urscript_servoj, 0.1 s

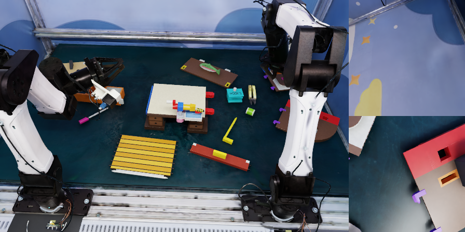R joints 0 121 112 -81 21 51, 399 -367 128, -4 -36 -93, -78 -57 26, 62. L joints 0 96 27 85 58 99, 344 159 210, 50 -86 13, 40 9 -91, 29. Camera -296 -34 686, 67 3 -74, 4 -100 0
servoj([-0.0038, 2.1147, 1.9512, -1.4187, 0.3591, 0.8922]) # right
rq_move(92) # right
servoj([0.0057, 1.6668, 0.4650, 1.4920, 1.0196, 1.7339]) # left
rq_move(178) # left

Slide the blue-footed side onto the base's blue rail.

servoj([-0.0592, 2.1958, 2.0598, -1.2446, 0.4550, 1.0818]) # right
rq_move(90) # right
servoj([0.0025, 1.6659, 0.4400, 1.4910, 0.9729, 1.7326]) # left
rq_move(177) # left
